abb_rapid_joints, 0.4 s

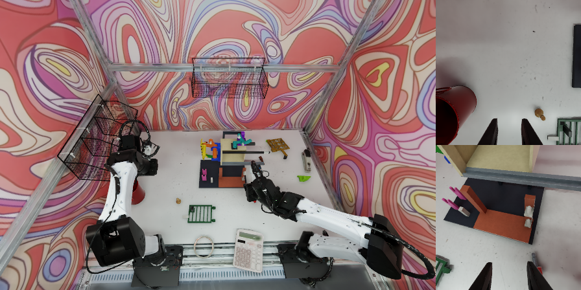R joints 51 66 38 -13 21 29, 255 -91 145, 71 30 -63, 27 -95 -16, 34. L joints 12 79 74 -62 7 11, 309 347 201, 41 -5 -91, 0 -100 5, 22. Camera -123 65 890, 64 -2 -77, -2 -100 1
T_ROB_R: MoveAbsJ [50.8,66.3,37.5,-12.7,21.0,29.1], vmax, fine, tool0;
T_ROB_R: g_MoveTo 33.7;
T_ROB_L: MoveAbsJ [12.5,78.6,73.8,-61.5,7.0,10.8], vmax, fine, tool0;
T_ROB_L: g_MoveTo 22.4;

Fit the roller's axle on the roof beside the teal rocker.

T_ROB_R: MoveAbsJ [46.6,66.0,34.4,-21.7,13.9,21.2], vmax, fine, tool0;
T_ROB_R: g_MoveTo 34.6;
T_ROB_L: g_MoveTo 23.1;
